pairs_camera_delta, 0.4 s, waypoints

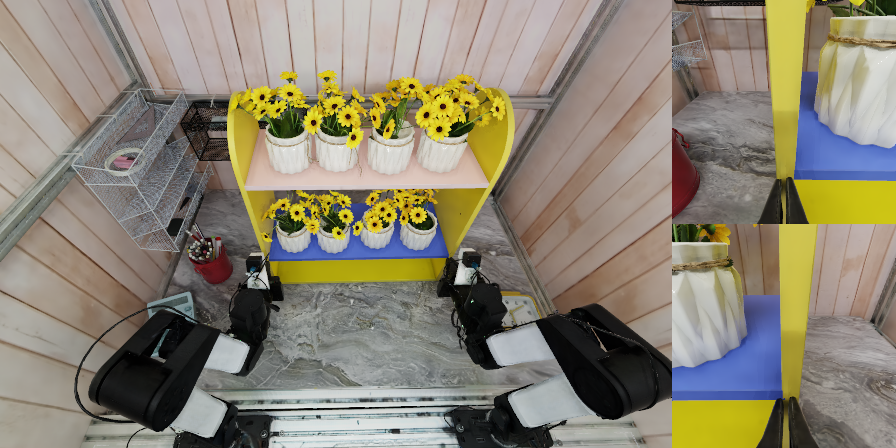R 309 104 784, -2 -67 75, 100 -1 2, 5. L -187 114 777, -3 -67 74, 100 -3 2, 4. Camera 802, 0 -64 -77

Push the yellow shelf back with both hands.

R: position x=+1 y=-25 z=+15 rotation rx=+2.7 ry=+0.2 rz=-0.3 grip=-1 | L: position x=-1 y=-26 z=+14 rotation rx=+3.2 ry=+0.1 rz=+1.2 grip=-1
